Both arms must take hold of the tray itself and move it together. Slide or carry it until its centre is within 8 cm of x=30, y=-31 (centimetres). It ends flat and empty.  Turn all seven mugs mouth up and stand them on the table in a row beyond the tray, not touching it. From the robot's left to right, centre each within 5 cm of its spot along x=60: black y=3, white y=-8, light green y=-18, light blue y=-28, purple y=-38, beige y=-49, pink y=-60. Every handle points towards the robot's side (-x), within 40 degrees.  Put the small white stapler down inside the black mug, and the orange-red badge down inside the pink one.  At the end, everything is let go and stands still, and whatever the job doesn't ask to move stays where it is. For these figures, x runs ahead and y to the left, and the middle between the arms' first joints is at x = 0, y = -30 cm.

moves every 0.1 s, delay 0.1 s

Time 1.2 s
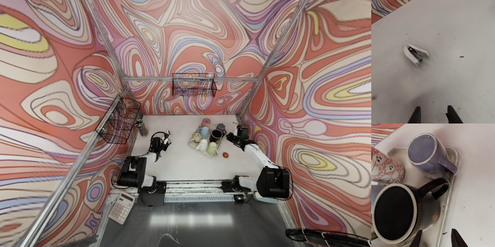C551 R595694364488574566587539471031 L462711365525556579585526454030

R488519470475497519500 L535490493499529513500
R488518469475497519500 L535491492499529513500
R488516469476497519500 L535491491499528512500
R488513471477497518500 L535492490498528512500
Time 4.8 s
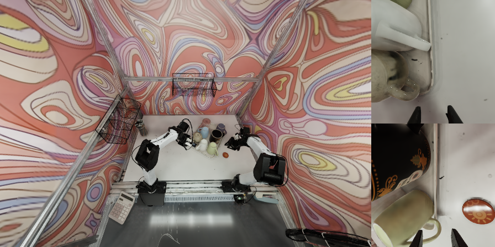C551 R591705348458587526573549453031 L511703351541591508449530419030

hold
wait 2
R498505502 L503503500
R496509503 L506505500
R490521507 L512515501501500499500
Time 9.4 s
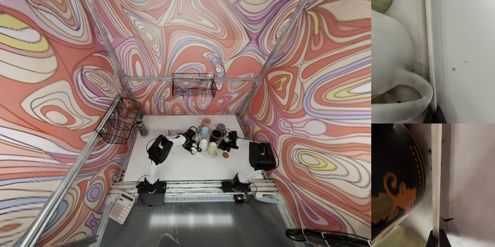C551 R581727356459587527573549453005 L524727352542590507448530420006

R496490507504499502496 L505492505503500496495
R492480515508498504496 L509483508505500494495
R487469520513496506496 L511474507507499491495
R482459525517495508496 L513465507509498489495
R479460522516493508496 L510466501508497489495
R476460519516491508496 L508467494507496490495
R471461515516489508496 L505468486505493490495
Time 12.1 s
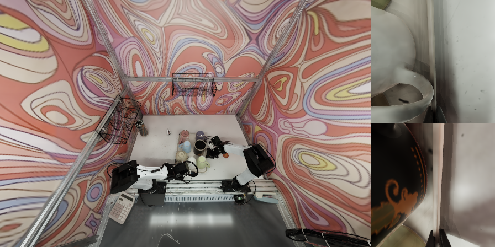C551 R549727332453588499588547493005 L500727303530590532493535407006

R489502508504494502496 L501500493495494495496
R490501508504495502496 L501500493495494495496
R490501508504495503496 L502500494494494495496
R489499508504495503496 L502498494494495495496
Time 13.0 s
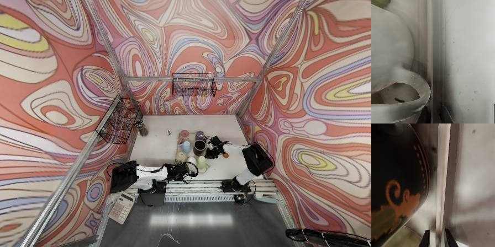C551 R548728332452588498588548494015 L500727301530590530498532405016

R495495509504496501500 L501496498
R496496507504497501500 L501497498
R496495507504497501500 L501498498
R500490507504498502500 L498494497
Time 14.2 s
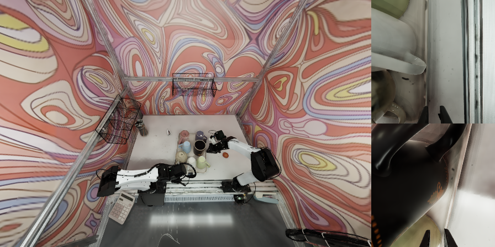C551 R551713338448586505586551503015 L497713295535590527500529404014

R509503486494502497500 L498498504503499502500
R509502488495502498500 L501496505503499500500
R508502488495502498500 L502496505503499500500
R507502490496502498500 L503496506503499500500
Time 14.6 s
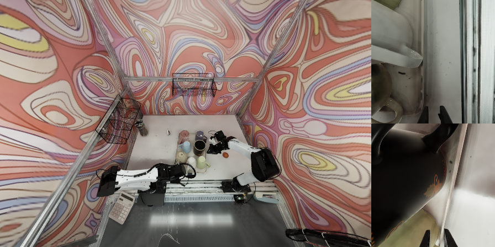C551 R552714336450586502586550502015 L495714294532591526499527404014

R506503492496502498500 L503496505503499499500
R505505494497501499500 L503497504
R503504496 L502498502
R502503498 L502500501
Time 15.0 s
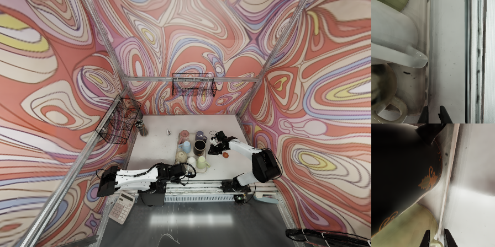C551 R553714334450587500587550500015 L495713296532590528500530405014

L502499500
L502499500
hold
hold
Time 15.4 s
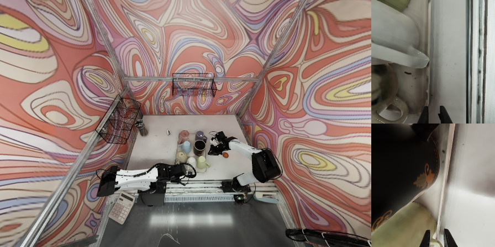C551 R553714333451587499587549500015 L495713296532590529500530405014

hold
hold
hold
hold
R506500502501499497540 L500494505500497500540
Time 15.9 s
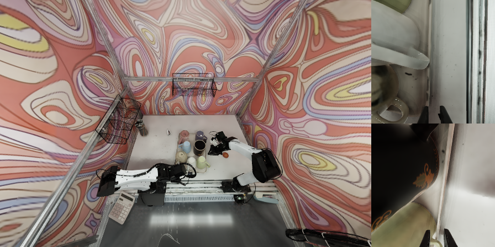C551 R553714333451587499587549500015 L495713296533590529501530405014

R513500502501498495540 L500486510499495499540
R526501503502495490539 L501475519499490498540
R535501503502493485518 L499469524498486497539
R538499505503492484509 L497470524497486498530
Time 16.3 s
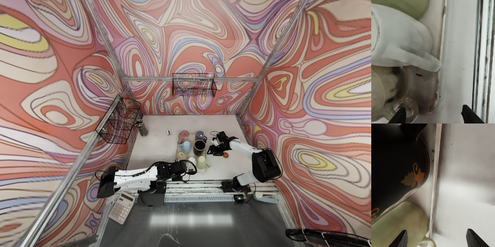C551 R558715333454589499589546500067 L497706300535588532508531405072

R542499505503490481500 L495473525496484499511
R547501504503488479500 L495476525495483499500
R543501502502489481500 L495481521495485499500
R545501502502488480500 L496485522495484497500
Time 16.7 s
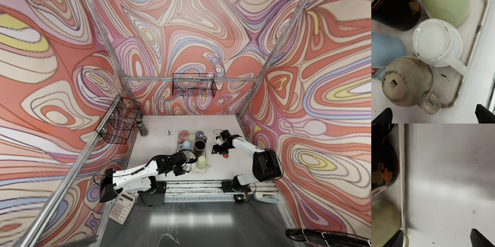C551 R570715335468595500594532508072 L498696310532587538526530408092

R548501502501488479500 L496488524495483497500
R544500503501489480500 L498489523495484496500
R544499503501489480500 L500491528495482495500
R544499503501489480500 L501493531495479494500
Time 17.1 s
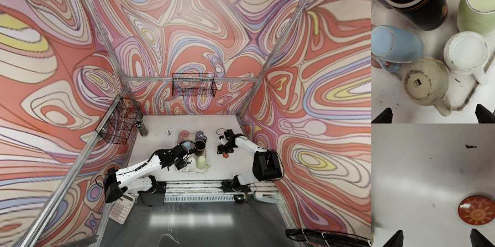C551 R582715336484599501597516516072 L498691319528587541543527414092

R536499502500491484500 L502496537495476493500
R526498502500493488500 L503498540496475492500
R514497501499495492500 L504501542497475491500
R508497501499496494500 L505501544498474490500
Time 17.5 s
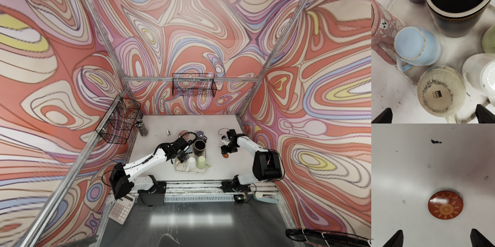C551 R591716337496600501597504523072 L498691331521588543564521426092

R506497501499498495500 L505502545499474490500
R505497501499498496500 L505502546499473490500
R504497501499499496500 L504502546499472490500
R503497501499499497500 L502501545500473491500
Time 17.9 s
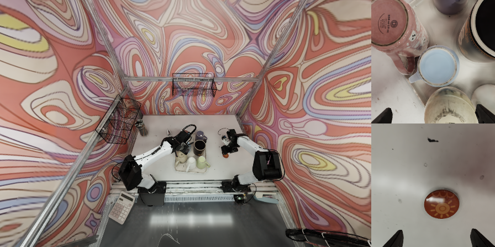C551 R592716337498600501597502525072 L500693344517588545582513444092

R502499500 L500500533500479493500
L498498528500482494500
L498497524500484495500
L497497524500485496500
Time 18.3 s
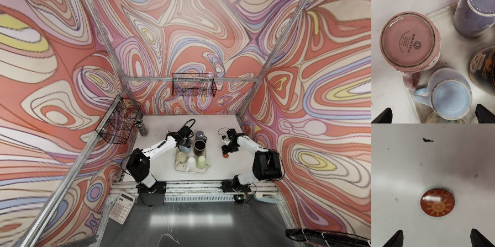C551 R593715337500600501597499525072 L502693354513587547592506462092

L496499521499486497500
L494501514499489499500
L493501512499491500500
L492501509499492500500
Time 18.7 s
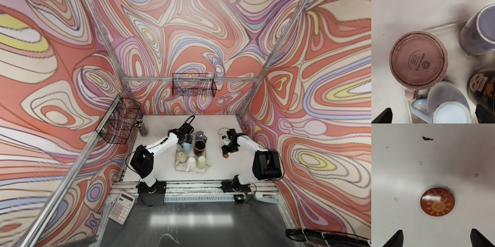C551 R593715337501600500597499525072 L503692360512586549596502473092

L492501510498492500500
L492501510498492501500
L493502511498492501500
L492503509498493501500
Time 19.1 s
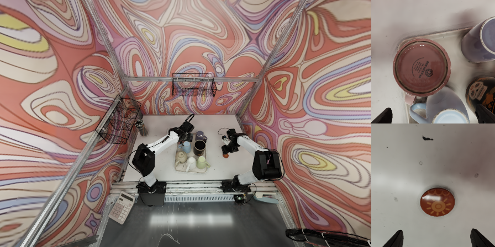C551 R593715337501600500597499525072 L504692363511586550598500479092

L491503505498495502500
L491503502498497502500
L491502501498498502500
L492503501499498502500
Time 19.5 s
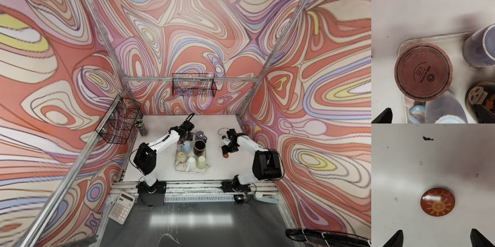C551 R593715337501600500597499525072 L504692365510586550599499483092

L492503501499498502500
L494502501
L495502500
L497502500
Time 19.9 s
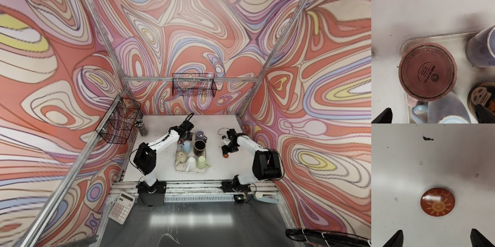C551 R593715337501600500597499525072 L502692365508587549599499484092

hold
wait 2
R501503500 L500503501
R502506500 L499506503
R503517500 L499513507500500501500
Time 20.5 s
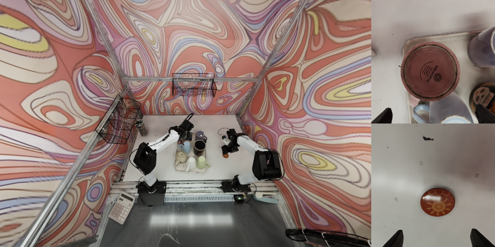C551 R593715337501600500597499525072 L502693365507587549599500485092

R504527498 L499519510
R504535496 L501524512
R503537497 L502526513
R503527500 L502528513
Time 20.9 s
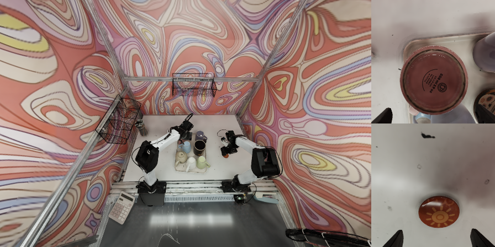C551 R593721337501600499597500526072 L501696368506587549599501487092

R502518502 L503526513
R503510501 L503520509
R503507499 L504516507
R503506495 L503514505
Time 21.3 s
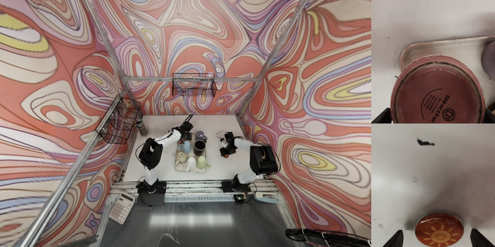C551 R593727338501600501597499526072 L501704372505587549599502487092

R503506493 L502516505
R503505493 L502517503
R503505492 L501515502
R503504494 L501514501
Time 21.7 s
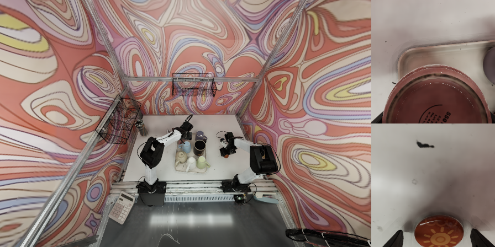C551 R593728338501600501597499526072 L502706375505587550599501487092

R502503496 L501513501
R501501498 L501515501
L501513500
L501511498
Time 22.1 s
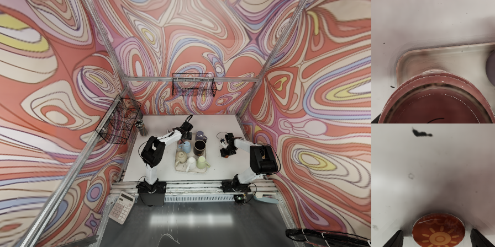C551 R594729336501600500597499526072 L502708376505586550599501487092

L501509497
L501508497
L501508496
L501508496
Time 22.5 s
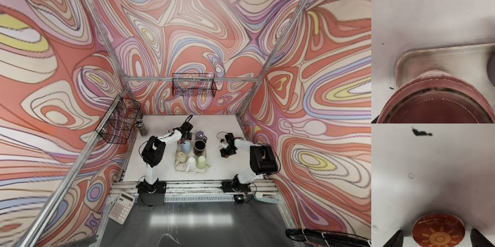C551 R594729336501600500597499526072 L502709376505586550599501487092

L501506497
L501504498
L501502498
R500500500500500500460 L501501499499500500460
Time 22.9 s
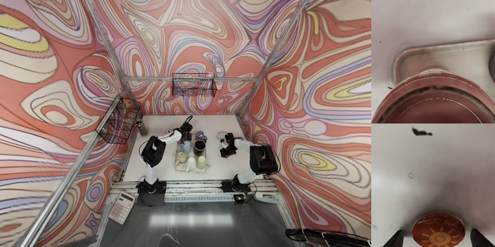C551 R594729336501600500597499526072 L502711376506587549599502486092

R500500500500500500460 L501500499500500500460
R500500500500500500460 L500499500500499500460
R500500501500500500460 L500500500500499500460
R500500501500500500460 L500499500500500500460
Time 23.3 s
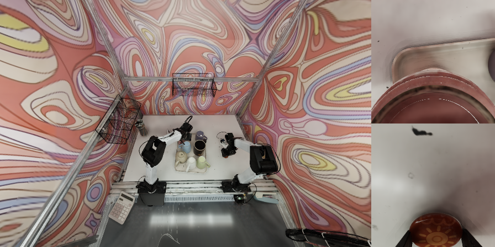C551 R594729336501600500597499526052 L502711375507587549599501485087

R500500501500500500460
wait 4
R500494501 L500495500
R500489501 L500491500
R499474501501500501490 L501474500500499499490
R498460501502500502490 L503457500501499498490
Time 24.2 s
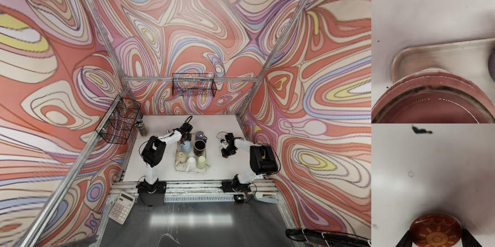C551 R594728336501600499597500526052 L502711375506587549599501485087

R490444498507502506490 L510436501504497492490
R483436493510504510490 L519417506510496484490
R484454489506503509490 L518424508512496484490
R478453486507505513490 L522414507515495479490
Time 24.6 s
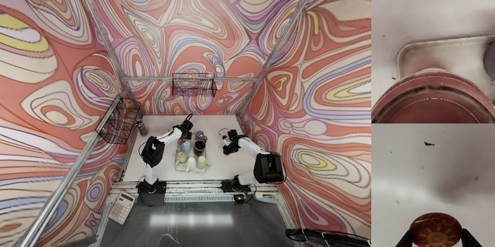C551 R592713337497600508597501524052 L502704374506589544599500488087

R482471488503504510490 L519429506513496482490
R474456487507504514490 L525420506514496478490
R479465493507503511490 L521430507514497481490
R473452491509504516490 L525420505516496476490
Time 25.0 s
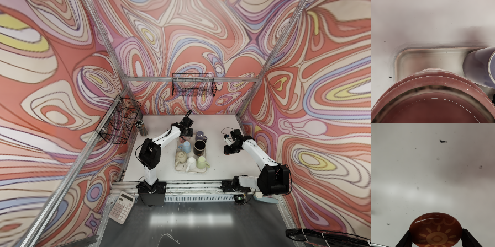C551 R588703333488598513597509521052 L505694374513587548599490492087

R479465493506503513490 L521428505515497479490
R472453491508503516490 L526417505517497474490
R478465493506502513490 L524424507516498478490
R483474495505501510490 L521432508515499481490
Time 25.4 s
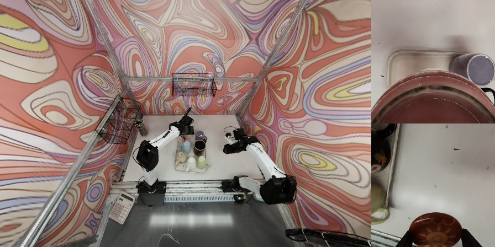C551 R583693331478595520597518519052 L508686373520584550598479496087

R479464492506502514490 L525424506517499476490
R481469494505501512490 L521430506516499478490
R473450492509501517490 L526417504519498472490
R478461493507500514490 L523422506518499475490
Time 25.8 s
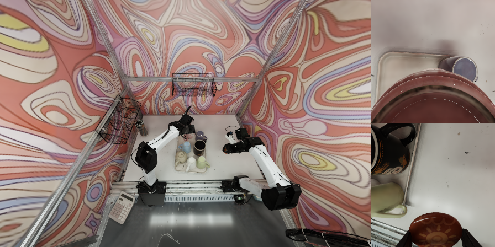C551 R580687329472593524595524518052 L510682372525582552596472498087

R483472495505500511490 L521430507517500479490
R478464492505500514490 L522427504518499475490
R470447488507499520490 L527420501518499470490
R473449490508499518490 L525421501519500471490
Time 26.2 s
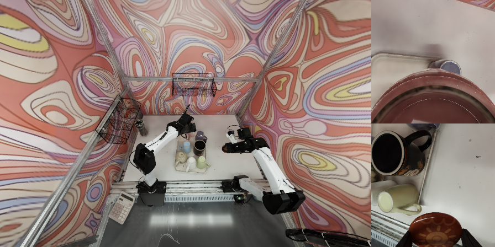C551 R575677327462588528592534518052 L514675371533577555592461500087

R481463493506499513490 L521427502518501476490
R482470491503498513490 L519431502517500476490
R478464490503498515490 L520433500516500474490
R473452490506497518490 L522430496517501471490
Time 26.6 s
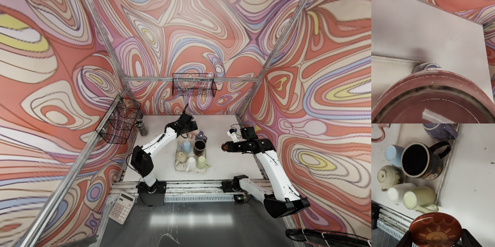C551 R570667325452582532588543520052 L517669370541570558586450501087

R478459491506497515490 L520430497517501474490
R485471493505498511490 L517430501518502478490
R489481494503498508490 L515431504518502480490
R484471493504497511490 L515431500518502477490
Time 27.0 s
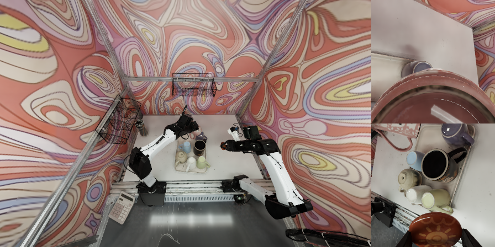C551 R566660324444576534583551522052 L519667368546566559581442502087

R478457490505495515490 L517427496518502473490
R480460492506496514490 L516429496518502475490
R486471494504497511490 L515429499518502477490
R484471492503496512490 L517426498519502475490
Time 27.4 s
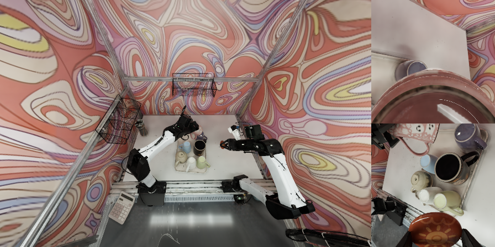C551 R563653322439571535579556525052 L520666367549563560577437502087

R485471493504496511490 L515429498518502476490
R480459491505495514490 L516427493518503473490
R483466492505495512490 L515427495518503475490
R487473494504496509490 L513428497518503478490
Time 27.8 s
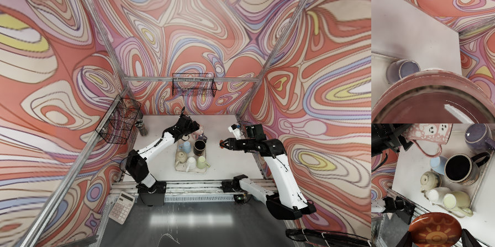C551 R560648321434567534575561526052 L522664366553558561572431502087

R491482496504497507490 L512428500518503480490
R486471493504496510490 L513426496519504477490
R487471493505496510490 L512428496519503477490
R482459491506494513490 L513425491519504473490
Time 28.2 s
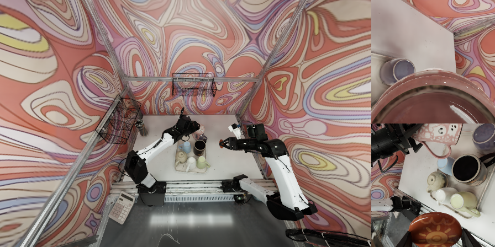C551 R558645320430563533571565526052 L523663365557555561569427502087

R485467493505495511490 L513425493519504475490
R487472495505496509490 L512425495519504477490
R491481497505497507490 L511426498519503480490
R493483498505497506490 L510428498519503481490
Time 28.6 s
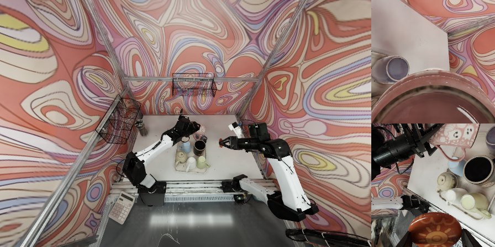C551 R555639318426559532567569529052 L524662364560551561563423502087

R493481498506497507490 L509429497518503481490
R486467495506495511490 L510426491518504477490
R481456492506493514490 L511427487518505472490
R477447489506491517490 L511435485516505471490
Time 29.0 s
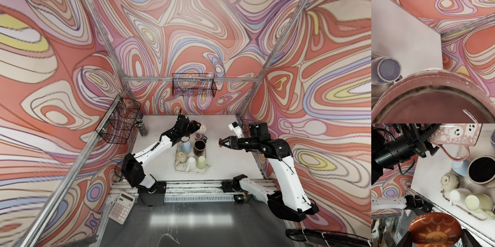C551 R554635317423555531563572530052 L525656362565543563557418498087

R482458492505493514490 L511449491513504476490
R483462492504493513490 L511454488512505474490
R483461491503493513490 L510452482512506470490
R486467493504494511490 L507447473513508465490
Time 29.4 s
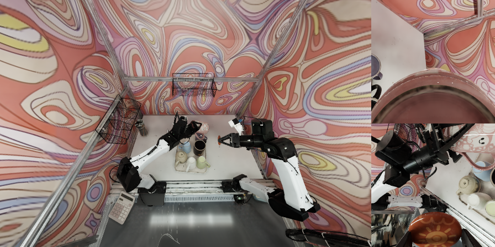C551 R548625315415545527552578535052 L526652357572531562543410495087

R491475495504496508490 L505439468514510462490
R495484497503498505490 L502432465515512460490
R497486497504498504490 L500429462515513459490
R497487497504498504490 L496429458515514459490
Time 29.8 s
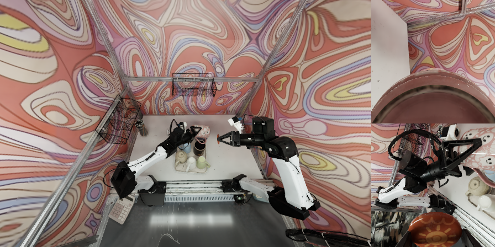C551 R546621314412541524548580535052 L527652348581515556522403494087

R497488497505498504490 L496434468515511467490
R498489498504499503490 L492436465514511467490
R498492499503499502490 L489436464514511468490
R499496500 L486441460514512469490
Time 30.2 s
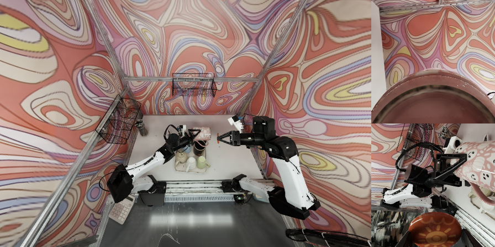C551 R545619314411539524545581538052 L527647339587495548499400493087

L485443461513512471490
L487446471513509475490
L486449474513507478490
R500502500 L486452476513506480490
